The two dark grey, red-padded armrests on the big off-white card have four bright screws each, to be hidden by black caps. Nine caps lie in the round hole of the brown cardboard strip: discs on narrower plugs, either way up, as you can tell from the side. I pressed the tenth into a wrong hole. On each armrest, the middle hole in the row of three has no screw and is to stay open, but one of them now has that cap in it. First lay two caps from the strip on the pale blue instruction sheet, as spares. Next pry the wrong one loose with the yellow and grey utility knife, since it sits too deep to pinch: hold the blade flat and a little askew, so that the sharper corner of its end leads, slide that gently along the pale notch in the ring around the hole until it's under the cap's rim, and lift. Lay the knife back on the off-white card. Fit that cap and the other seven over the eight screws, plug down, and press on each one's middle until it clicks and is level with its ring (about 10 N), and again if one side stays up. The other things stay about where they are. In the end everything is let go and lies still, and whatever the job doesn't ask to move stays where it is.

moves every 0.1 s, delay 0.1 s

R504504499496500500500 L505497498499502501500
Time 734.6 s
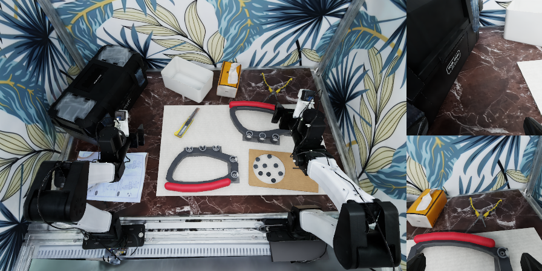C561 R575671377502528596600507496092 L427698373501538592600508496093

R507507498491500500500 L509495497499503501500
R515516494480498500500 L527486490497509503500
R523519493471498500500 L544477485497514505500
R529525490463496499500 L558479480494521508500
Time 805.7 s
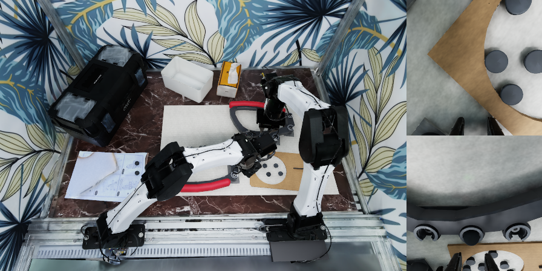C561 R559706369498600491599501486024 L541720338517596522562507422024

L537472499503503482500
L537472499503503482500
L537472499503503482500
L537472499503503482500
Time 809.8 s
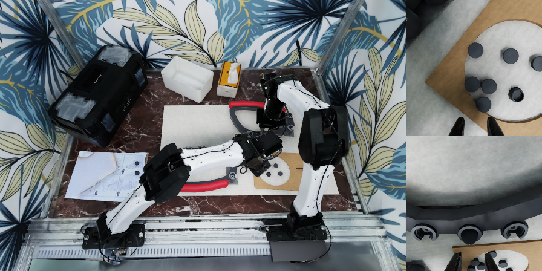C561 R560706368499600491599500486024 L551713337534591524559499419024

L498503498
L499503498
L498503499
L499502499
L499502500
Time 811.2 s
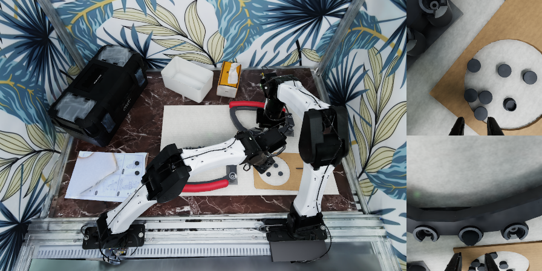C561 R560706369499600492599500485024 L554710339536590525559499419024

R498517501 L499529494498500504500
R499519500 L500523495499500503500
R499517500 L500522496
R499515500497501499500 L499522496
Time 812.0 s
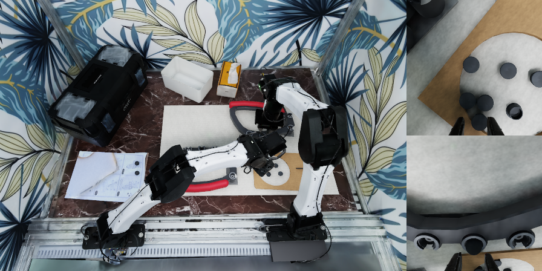C561 R559708370498600494599501484024 L555716338534591524559500419024

R500511498496500500500 L499506498
R500506499
hold
hold
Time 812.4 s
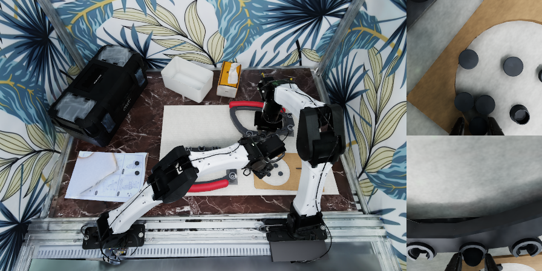C561 R559711369499600491599499484024 L554719337532592524559500419024

hold
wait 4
L500499500500500499486
L500499500500500499486
L500499500500500499493
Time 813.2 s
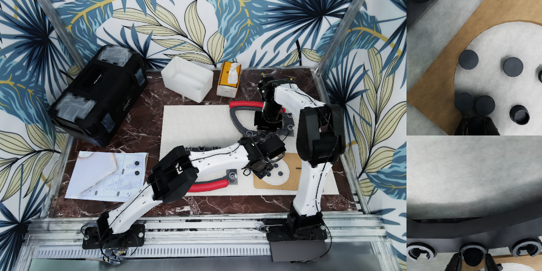C561 R559711369499600491599500484024 L554719338532592524559500419017

L499499500500500500494
L499499500500500500494
L499499500500500500494
L499499500500500500504
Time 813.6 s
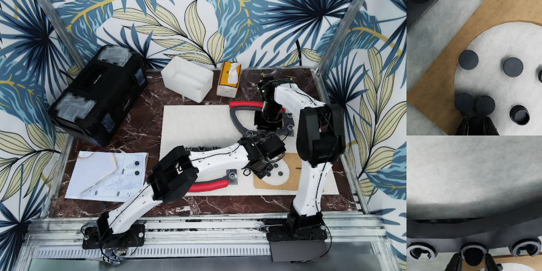C561 R559711370499600491599500484024 L554719338533592524559500419016

hold
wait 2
L498499500
L496499501
R500502500 L494499502
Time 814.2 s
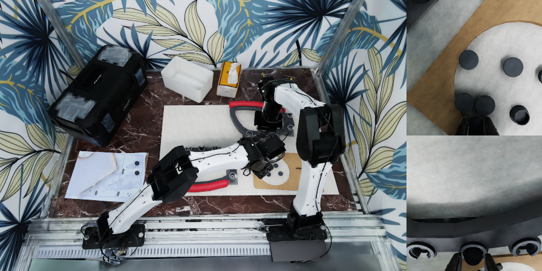C561 R559711369499600491599499484024 L554719338533591524559500419016

R500503500 L493499502
R500504501 L492499501
R500505501 L490499502
R500505501 L489499503
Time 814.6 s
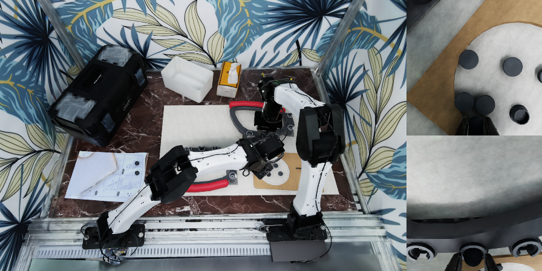C561 R559711369499600490599499484024 L554719337535591525559499419016

R500503501 L488498504
R499502502 L490498504
R499502502 L491499503
R500502502 L493499503
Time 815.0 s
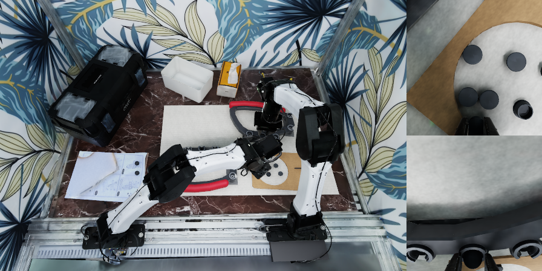C561 R559712369499599490599499484024 L553719338535591524559498419016

R500502502 L493499503
R500502501 L493499503
R500502500 L493499503
R500502499 L493498503
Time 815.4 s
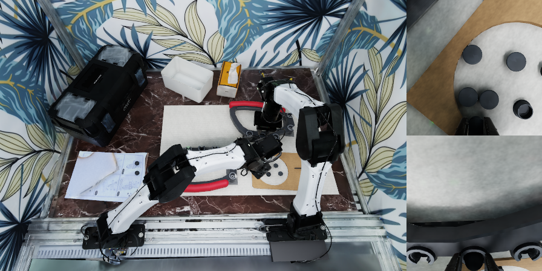C561 R559712370499600491599500484024 L553719338535591524559498419016

R500502498 L495498503
R500502497 L496498502
R501502497 L499498500
R501501498 L501498500
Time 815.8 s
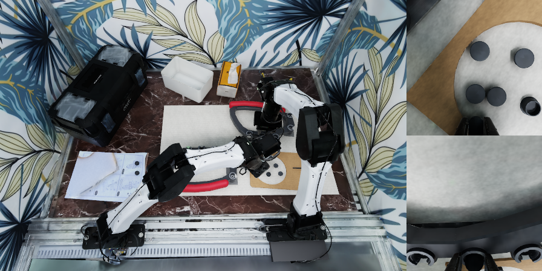C561 R559712370499600491599500484024 L551719338533591523559499419016

L501498500
L501498500
L501498500
L501498500
L502499500
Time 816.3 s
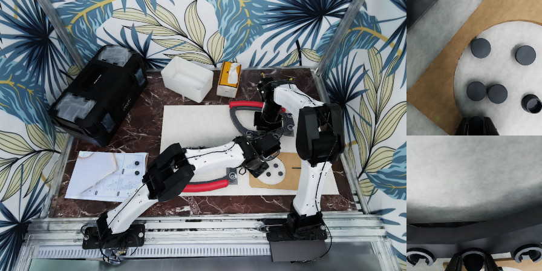C561 R559712370499600491599500484024 L551719338532592523559499419016

L502498500
L502499500
L502499500
R500500499500500500488
R500500499500500500488
R500501499500500500493
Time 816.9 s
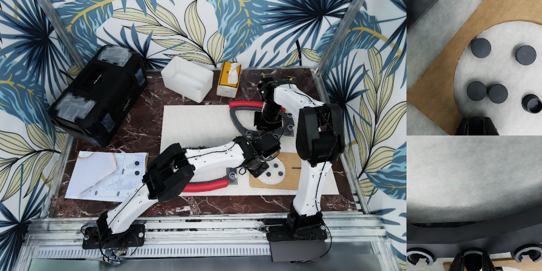C561 R559712370499600491599499484018 L551719338532592523559500419016

R500501499500500500495
R500501499500500500495
R500501499500500500495 L501499500
R500498499501500500505 L502495500
R500496500 L503491500
R500493500502500500500 L503484500
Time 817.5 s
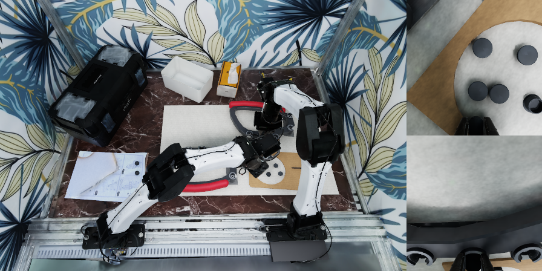C561 R559712370499600492599500484016 L550719339532592523559500419016

R500491500 L504478500
R500486500504500500500 L499468499
R500481500505500501500 L494462496
R500478500506500501500 L479457489
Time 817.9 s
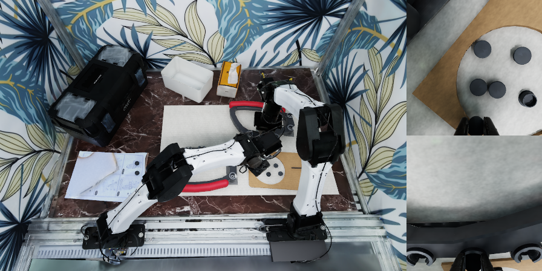C561 R559712370499600492599500484016 L550714338531592523559501419017

R500474500507500501500 L467456483
R500476502506500501500 L455472477
R500480503505500501500 L454487475
R500484504504500500500 L461502478
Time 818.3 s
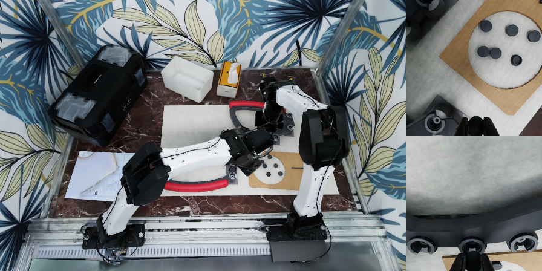C561 R559710369499600495599501484017 L537701333531592524559501419017

R499485503504500500500 L471509482
R499485503504500500500 L486507489501500496500
R499485503504500501500 L495503493501500495500
R499486503503500501500 L504499498501499494500
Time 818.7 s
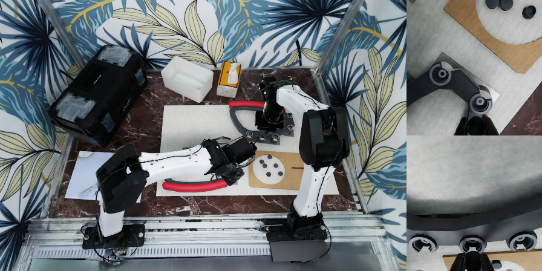C561 R559709369498600496599501484017 L525704326529593522559501419017

R499489503 L507497499501499495500
R500494503 L507498500501500496500
R500496504 L506498499500500497500
R500498503 L505499499
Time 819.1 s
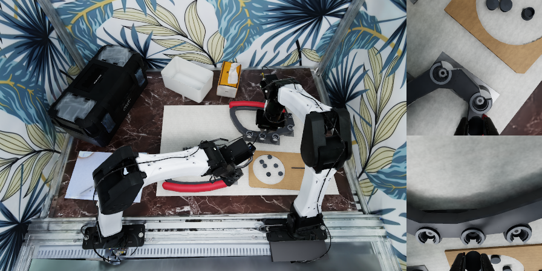C561 R559706369498600497599501484016 L525704326531592523559501420017

R500498503 L505499499
L505499498
L503500498
L502500498
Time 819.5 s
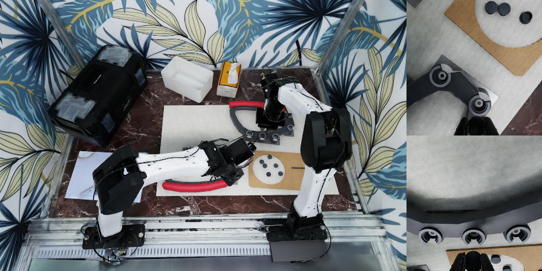C561 R559705370498600498599502484017 L525704326532592524559500420017

hold
hold
hold
R504501503504500499500 L503508499
R508502506507499499500 L506516499
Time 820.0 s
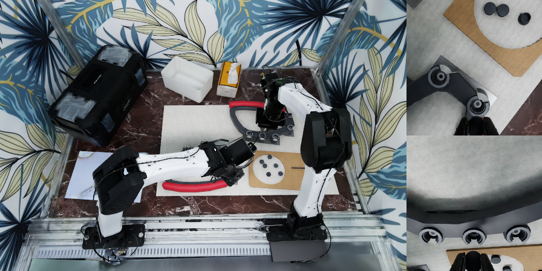C561 R559705370498600498599502484017 L526704326533591524560500420017

R518502514516496499500 L505518499
R527502521524494498500 L503519499
R536501530531493498500 L501520499
R539500540536491497500 L500520500
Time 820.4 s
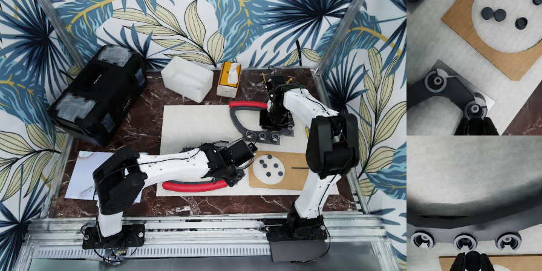C561 R564706371497599510599504488017 L527704326535590525560499420017

R538498547539490496500 L500520499499500503500
R537497550541489496500 L499520499499500503500
R536494551542488496500 L499520499498500503500
R534490552544487497500 L499520499498500504500
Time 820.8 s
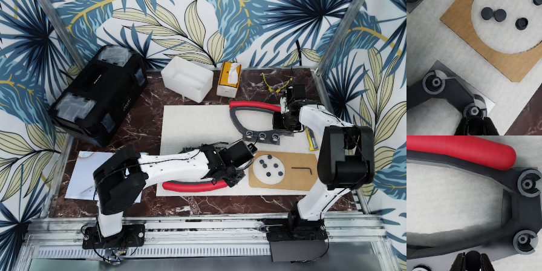C561 R577709378497592539600505496017 L527705326536590525560499420017

R530486550542488497500 L499520499498500503500
R526483547541488497500 L499520499499500504500
R516483540533489497500 L499520499499500503500
R510490530525491498500 L499520500499500504500
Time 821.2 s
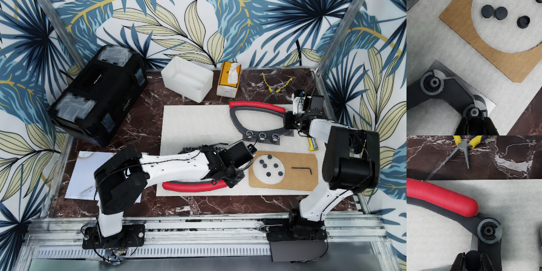C561 R588708389494574567600503505016 L527706326536590525560499420017

R502494519516493499500 L499519499498500504500
R499498512511495499500 L498518499498500504500
R498501506507497500500 L498516499498500503500
R499505503504498500500 L498515499498501503500
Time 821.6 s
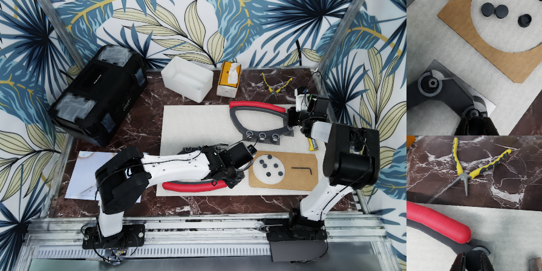C561 R589704395491563577599501511016 L528708326535590525560499420017

R499508501 L498516499499501503500
R499508501 L498514500499500503500
R500508500 L498510500
R501503501 L499504500
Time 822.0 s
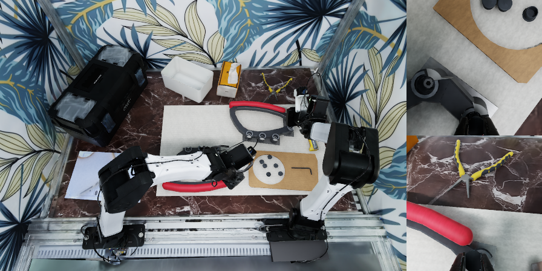C561 R589706395490562578599501512016 L527711326534591524560499420017

R501499502
R501497502
hold
hold
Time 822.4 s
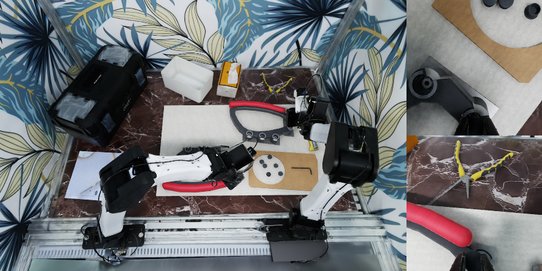C561 R589706395490561579599501512017 L527711326533591524560499420016

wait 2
R502502498 L501500500
R504503497 L502500501
R506505496
R505506496 L502500501
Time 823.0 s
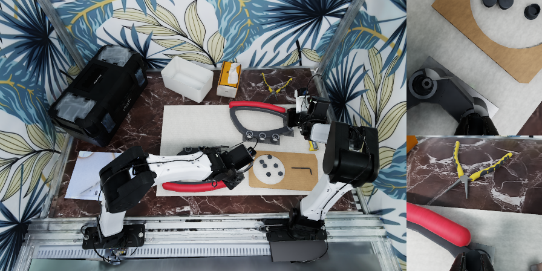C561 R590706395490561579599501512017 L527711326533591524560499420017

R503506498 L502500500
R500505499
R499504500
R499504500
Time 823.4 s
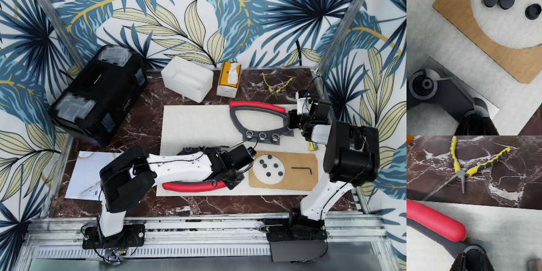C561 R591708394490561578599501512017 L527712326533591524560500420016

R499504501
R499505501
R499504501
R499504500
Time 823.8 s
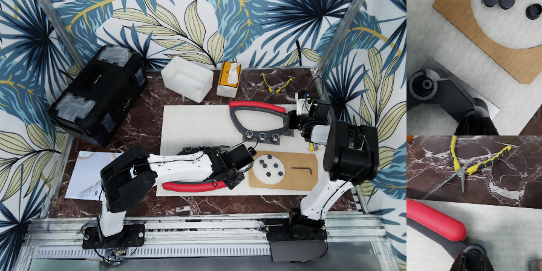C561 R591709394490561579599501512017 L527712326533591524560500420016

R499503500
R499504500
R499504500
R499505500
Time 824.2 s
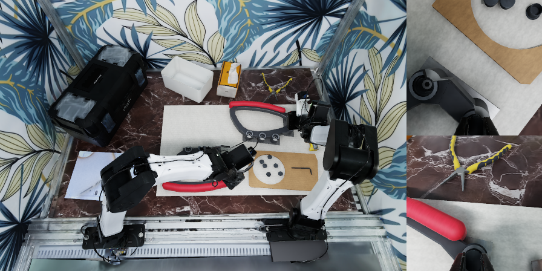C561 R591710394490561579599501512017 L527712326533591524560500420017

R499503500
hold
hold
hold
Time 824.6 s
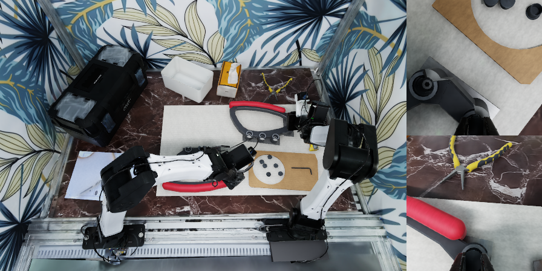C561 R591711394490561579599501512017 L527712326533591524560500420017

R499501501500500500514 L501499500500500500514
R499501501500500500506 L501499500500500500507
hold
hold
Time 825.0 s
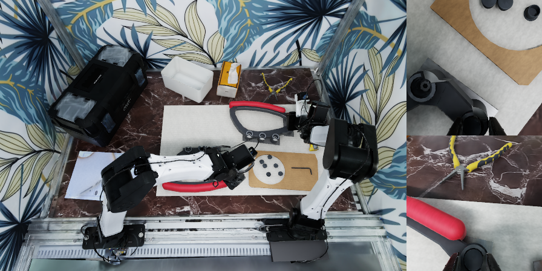C561 R591711394490561579599501512025 L528712326533591524560500420025

L498499501
L498499501
L498499501
L498495501
L498491501
R501495500 L499488501498500502500
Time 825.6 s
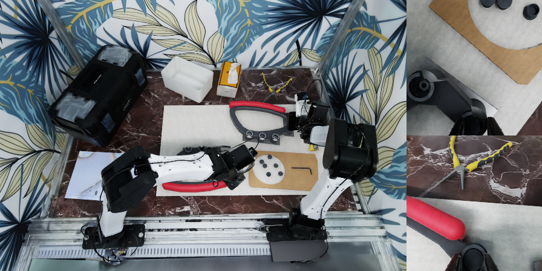C561 R591711394490561579599501512023 L528712326533592524559500420024

R501490500 L500487501497500504500
R501486500499500500500 L498491500493500510500
R500481500497500500500 L495500497489500516500
R500482500489502500500 L489508494486500521500
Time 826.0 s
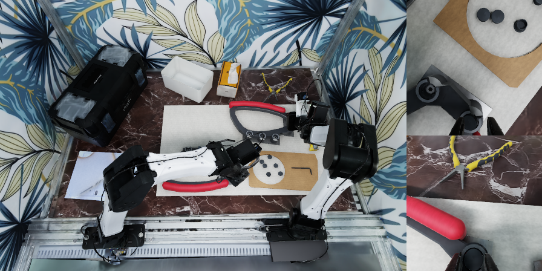C561 R591711394490562578599501512023 L531706327531593522559499419024

R500482501482503499500 L482512492484500524500
R502486501475504498500 L478511491485500523500
R500492495469504498500 L477508491485499522500
R499503487465505499500 L477507491487499520500
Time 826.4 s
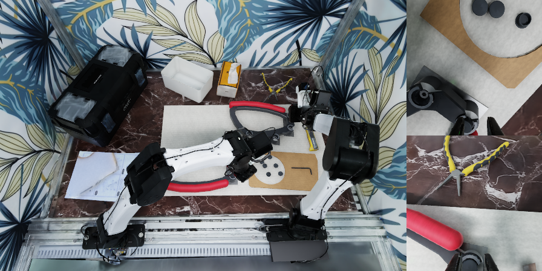C561 R592705398492571570600501509023 L533707327516598510559499419024

R498516479461505500500 L479506491489500517500
R497523473460506500500 L479508492492500513500
R497519472461506500500 L481510493494500510500
R497512474464506500500 L485508496496500507500
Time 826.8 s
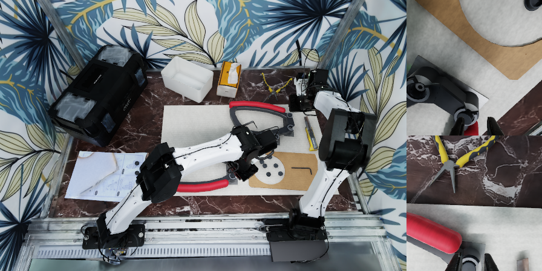C561 R592705400496588548600502506023 L531707326505600502559499419024

R498507475466505499500 L488508498497499506500
R498505474468505499500 L490507499497499505500
R497505473469505499500 L491506499498499504500
R497504472472504500500 L492505499498499504500
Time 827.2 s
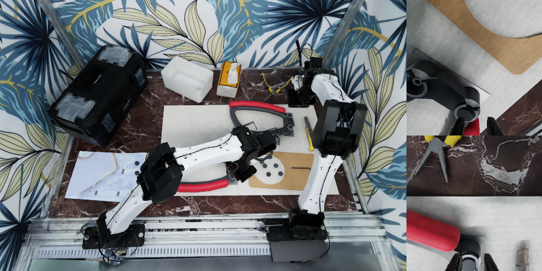C561 R593706401498597525600501502023 L530708325503600501559499419024

R497503473474504500500 L492504500498500503500
R497502473479503500500 L493504500498500503500
R496502474482502499500 L495503500
R495504476486501499500 L497503499
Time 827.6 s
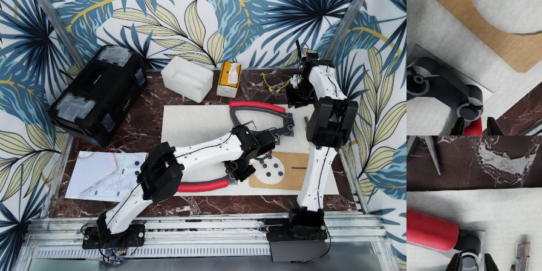C561 R593708400499600509600501499023 L528709325501600500560499420024

R496505481489501499500 L499501498
R497504485492501499500
R498502487493501499500
R498501487494501499500
